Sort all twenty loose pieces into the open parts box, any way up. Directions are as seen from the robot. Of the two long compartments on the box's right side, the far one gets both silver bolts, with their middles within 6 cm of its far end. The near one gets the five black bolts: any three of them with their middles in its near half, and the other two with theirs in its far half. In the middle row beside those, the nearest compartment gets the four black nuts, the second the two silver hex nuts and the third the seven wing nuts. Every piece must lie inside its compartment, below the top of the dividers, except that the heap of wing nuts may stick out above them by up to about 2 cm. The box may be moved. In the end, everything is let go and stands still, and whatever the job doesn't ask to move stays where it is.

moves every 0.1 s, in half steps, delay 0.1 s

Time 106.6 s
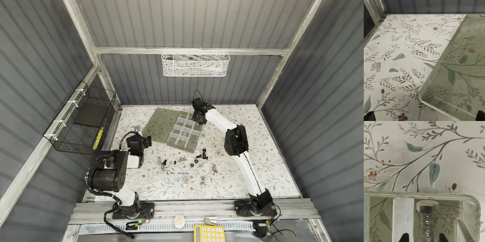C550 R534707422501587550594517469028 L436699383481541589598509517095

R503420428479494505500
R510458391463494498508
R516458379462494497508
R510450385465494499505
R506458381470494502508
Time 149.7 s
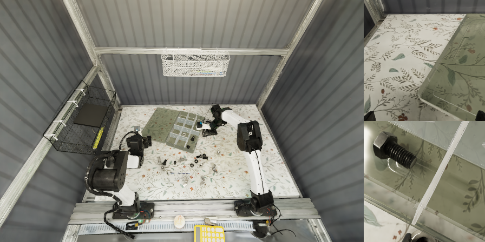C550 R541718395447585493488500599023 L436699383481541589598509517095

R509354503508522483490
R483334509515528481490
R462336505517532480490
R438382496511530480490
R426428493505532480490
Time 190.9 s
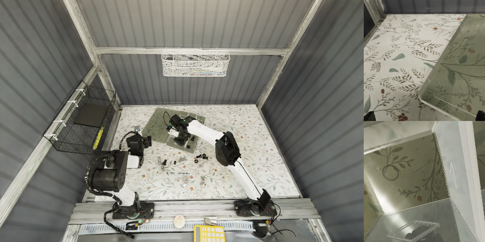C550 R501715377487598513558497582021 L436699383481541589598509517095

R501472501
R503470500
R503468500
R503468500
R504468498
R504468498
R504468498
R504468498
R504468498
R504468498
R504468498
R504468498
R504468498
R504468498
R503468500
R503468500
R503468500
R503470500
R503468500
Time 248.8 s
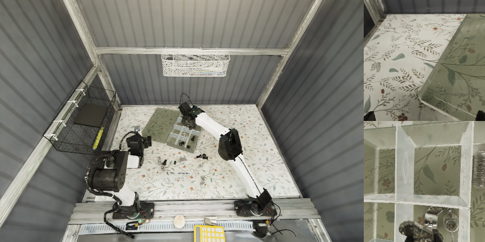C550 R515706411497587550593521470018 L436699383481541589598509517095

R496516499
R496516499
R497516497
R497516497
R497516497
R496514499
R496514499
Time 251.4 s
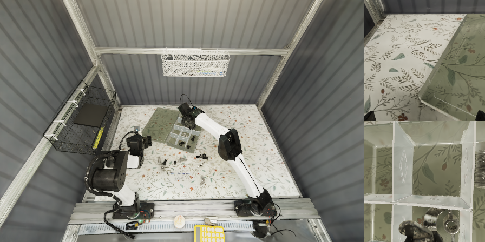C550 R515707411497587549593520470019 L436699383481541589598509517095

R497506500499500499509
R497504500
R498504496
R500504494
R498456487499494501500
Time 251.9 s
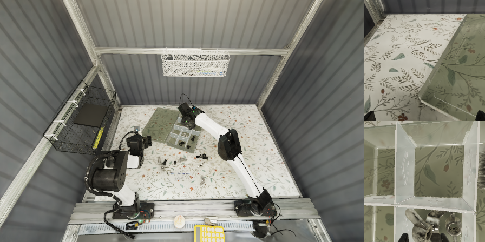C550 R515707412497587550593521470029 L436699383481541589598509517095

R497410480500490503500
R503394453493492502500
R508388428487494502500
R516408402482494499507
R519420391482496499507
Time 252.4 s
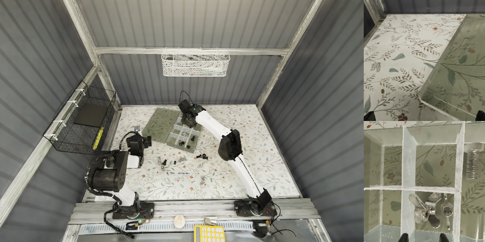C550 R515698407497588547594518471030 L436699383481541589598509517095

R522434391483496498505
R515450420489498500500
R512460423492498503506
R511468416493498504506
R509468412494498506500
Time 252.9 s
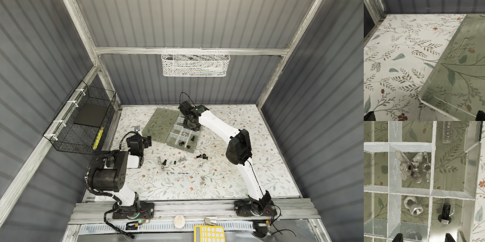C550 R519691390500592539595512471040 L436699383481541589598509517095

R502460414497496509507
R502460416497496511506
R511472411495498509500
R507478432496500507500
R508482431496500507506
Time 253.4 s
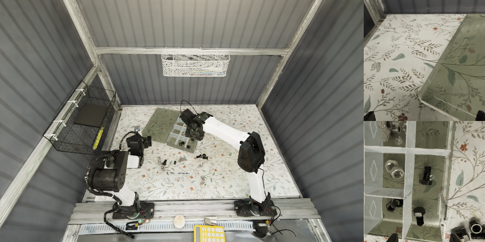C550 R522690373500594534596510473047 L436699383481541589598509517095

R508488425494498506506
R516492408490498504500
R510484429492498506500
R508486428493500507500
R514494422492500506500
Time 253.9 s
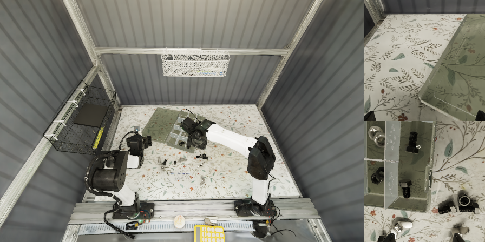C550 R524690360500595531596509474053 L436699383481541589598509517095

R521504403487500502500
R514498425492498503500
R513498426492500503500
R519502422490500502500
R522508408487500502500
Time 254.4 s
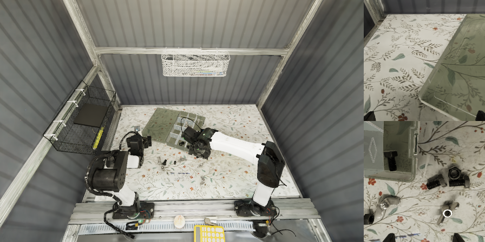C550 R526693346500596527597507475053 L436699383481541589598509517095

R517502425489500503500
R517504425489500503500
R519510422487502502500
R525518405486500500500
R520512425489500500500
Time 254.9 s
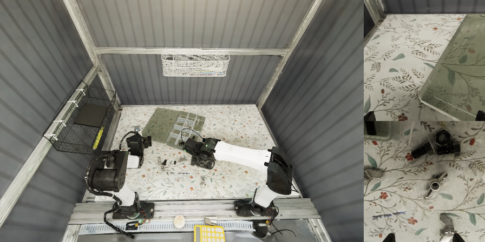C550 R528696331500597523597506476053 L436699383481541589598509517095

R518512429486500500500
R517514433486502500500
R521518429484500499500
R520514439484500499500
R516516463490502499500
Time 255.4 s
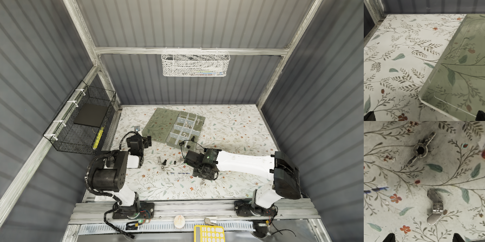C550 R530700319501598518597503478053 L436699383481541589598509517095

R515520478491502497500
R517524485493502496500
R515522487494500494500
R514522488494500494500
R515524490494500492500
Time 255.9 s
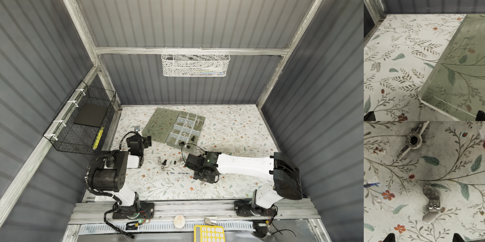C550 R531703317500599516597504477053 L436699383481541589598509517095

R518528490494500492500
R520530488494500489500
R520524488496500490500
R517516491494500492500
R517510491496500493500
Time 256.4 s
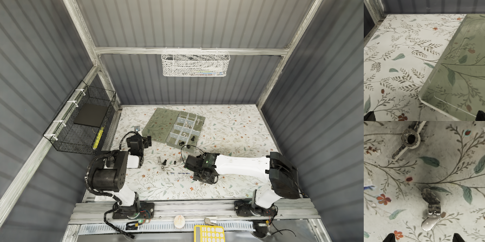C550 R531706317501599516597502477053 L436699383481541589598509517095

R518510490496500493500
R518510490494500492500
R521510490494500492500
R520508488494500492500
R520508488494500492500
R518508490494500492500
R518508490494500492500
R518508490494500492500
R518508490494500492500
R520508488494500492500
R518508490494500492500
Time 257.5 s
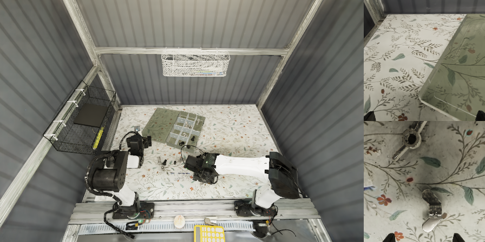C550 R531706317501599516597502477053 L436699383481541589598509517095

R517506491496500493500
R515506493496500493500
R515504493497500494500
R515504493497500494500
R514504491497500494500
R514504491497500494500
R513504493497500494500
R513504493497500494500
R513502493497500494500
R513502493497500494500
R513502493497500494500
R513504493497500494500
R515518495497498494510
R517530500497496494510
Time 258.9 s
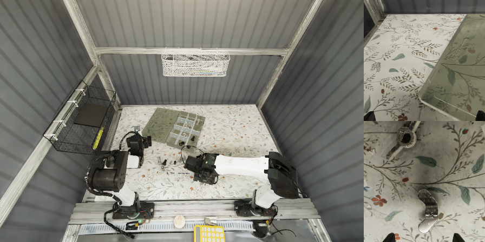C550 R532707316503599515597501477055 L436699383481541589598509517095

R514540503498496496505
R507538507
R500530508
R499522510
R497520509
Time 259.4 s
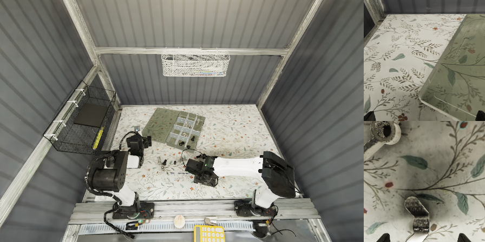C550 R534713315506599514598497478063 L436699383481541589598509517095

R497520506500500503500
R497520503
R497520503499502501500
R497516503
R499512501
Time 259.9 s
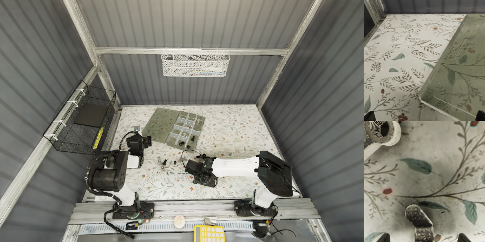C550 R534717316505599514598498478063 L436699383481541589598509517095

R500506500
R503504500
R503504500
R503504500
hold
hold
R503502500
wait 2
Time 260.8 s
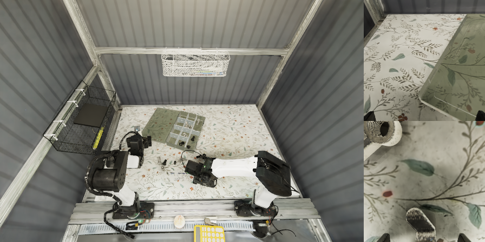C550 R534718316505599515598499478063 L436699383481541589598509517095

hold
R501502501500502500460
R501502501500502500460
R500500500500502500469
R500500500500500500489
R500500500500500500493
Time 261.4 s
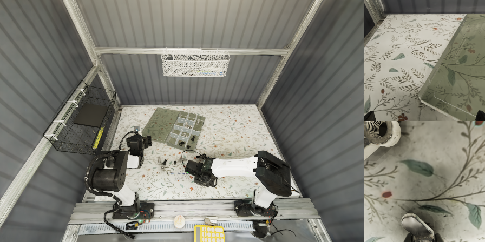C550 R534718316505599514597499478020 L436699383481541589598509517095

R500500500500500500494
R501500501500500500494
R499464504503496500481
R495428509507490501490
R494410538511488494490
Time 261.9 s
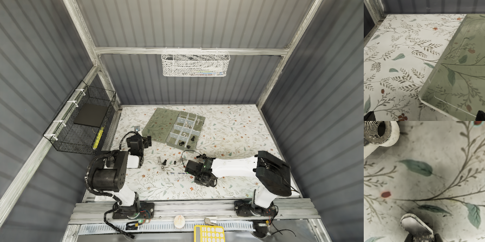C550 R534717316506599514597498478019 L436699383481541589598509517095

R492402569517486491490
R496416588521486487490
R508436590519486483490
R509452586518482478490
R508468561514484483490
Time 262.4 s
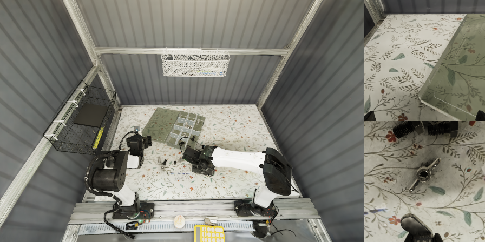C550 R530703328506597522598498482019 L436699383481541589598509517095

R504466565514484486490
R500462572515486487490
R494458591518486487490
R496466574517488488490
R499468571517486488490
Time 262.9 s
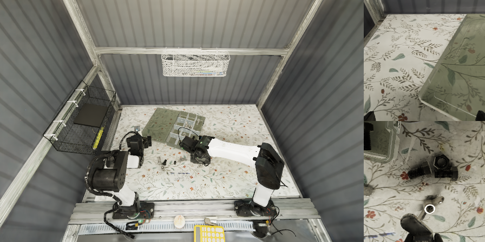C550 R529699342510595528599494487019 L436699383481541589598509517095

R497468575517486485490
R491462594518486487490
R495468575517490488490
R497468575517488488490
R496468576518486487490
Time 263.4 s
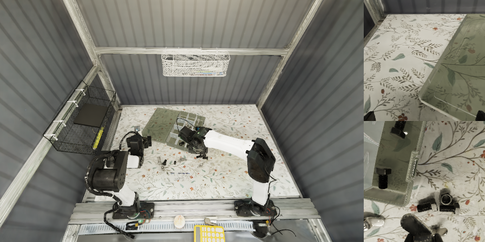C550 R528696355513593534599489491019 L436699383481541589598509517095

R489464595521486487490
R495470575518490490490
R496470576517490488490
R495468581518488487490
R487466598521488487490
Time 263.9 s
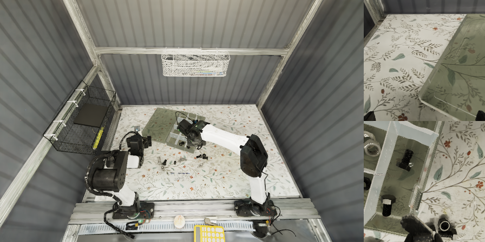C550 R526693367516590540599484496019 L436699383481541589598509517095

R496470576518492490490
R499472576518492487490
R495470581518490487490
R488466599521488487490
R496472576517492488490
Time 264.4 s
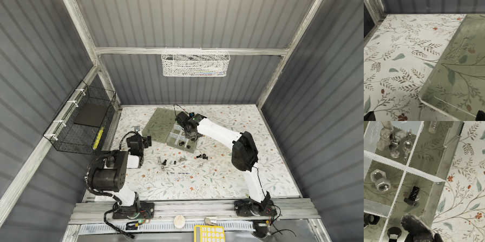C550 R523692382517586547598481500019 L436699383481541589598509517095

R502474574517492485490
R499472576518492484490
R491470594521490484490
R492472598525488485490
R498476589527488484490
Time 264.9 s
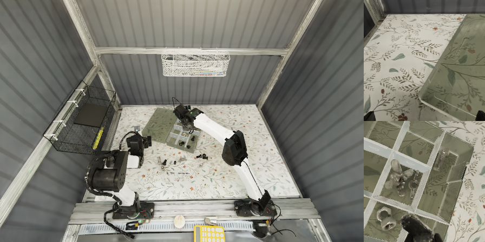C550 R521691398519582555597476503019 L436699383481541589598509517095

R497474578525488485490
R490466568527490490490
R488476550522494494490
R492486531518498495490
R492492523516502498490
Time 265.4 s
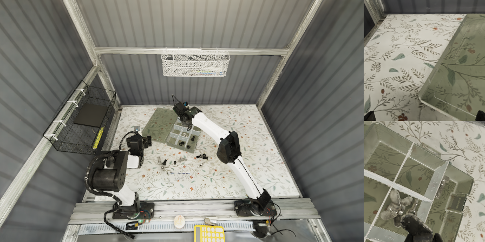C550 R520692408520577561595469507019 L436699383481541589598509517095

R493498519514502497490
R496504516511502497490
R496508516510504496490
R496506516511504497490
R493502516511504497490
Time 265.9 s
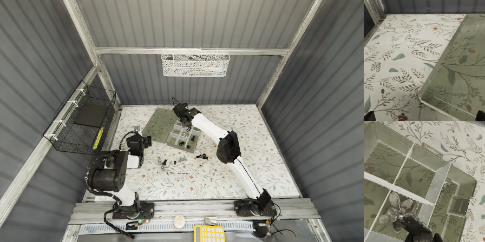C550 R520695409522576561594468507019 L436699383481541589598509517095

R496490516514504500490
R493482516513504501490
R493480516513502501490
R495476514514502503490
R495474514513502501490
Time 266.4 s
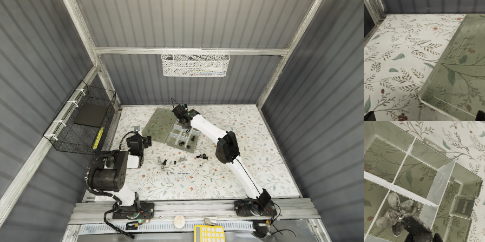C550 R520698409523576561594467507019 L436699383481541589598509517095

R496474513513502501490
R495466514514502503490
R495466514514502503490
R495466514514502503490
R495466514514502503490
R495466514514502503490
R495468511513502501490
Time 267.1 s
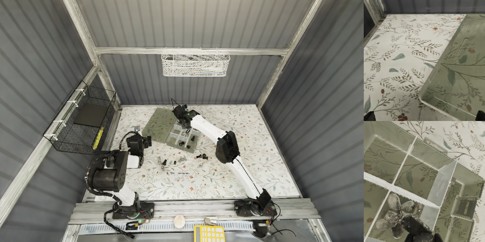C550 R520699409523575562594467506019 L436699383481541589598509517095

R496470510510502501490
R497470509510502501490
R496470507510502501490
R496472507510502501490
R496472507510502501490
R496472507510502501490
R496472507510502501490
R496472507510502501490
R493474507509502503490
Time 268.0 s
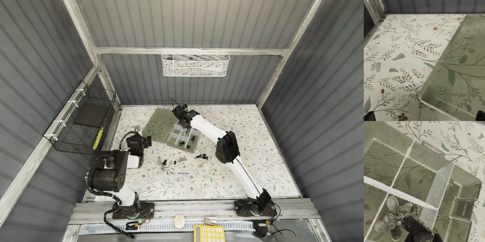C550 R520698410524574562594466505019 L436699383481541589598509517095

R492476506507500504490
R492480503506500503490
R494488500
R494490500
R493490499
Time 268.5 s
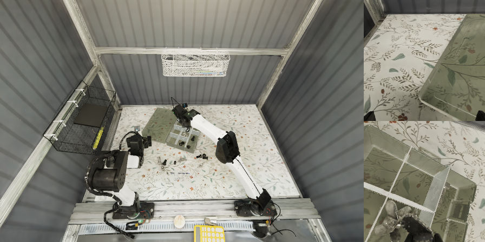C550 R520696411524573564594466504019 L436699383481541589598509517095

R493490499
R493490499
R493492499
R496494499
R496496499
R496496499
R500506497496500502490
R506516497490500502490
R503528497489500500490
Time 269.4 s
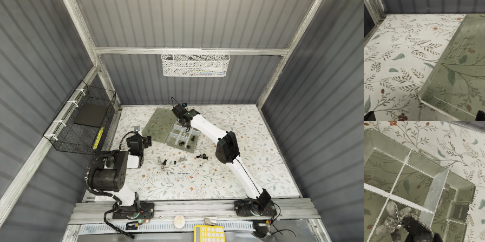C550 R520695411524572565594466503019 L436699383481541589598509517095

R500538497490498499490
R498554493490498499490
R498558493491498497490
R498552496493498499490
R493534502
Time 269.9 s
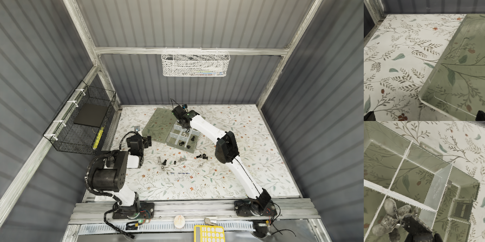C550 R520699410525573563593464504019 L436699383481541589598509517095

R493532502
R494534500
R496532499
R496524499
R496520499
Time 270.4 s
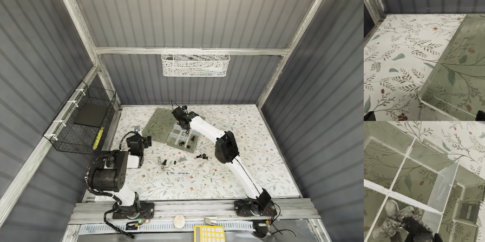C550 R520701411525573563594465504019 L436699383481541589598509517095

R496522496
R497522497
R496522496
R497522497
R497522497
R497522494
R496522496
R496522496
R498522496
R498520496
R498522496
R497520494
R497520494
R498520496
R498520496
R497520494
R498520496
R497520494
R497520494
R498520496
R498520496
R497520494
R497520494496498499514
R498520496496498499510
